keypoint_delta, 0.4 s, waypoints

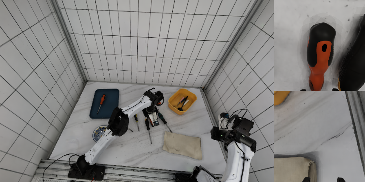R 461 682 298, 14 83 54, 97 1 -26, 30. L 112 821 477, 8 100 2, -94 8 -34, 29. Camera 857, 1 74 67, 100 -2 0

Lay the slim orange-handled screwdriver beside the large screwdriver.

R500500500496500501504500499 L503519501512500503504498499
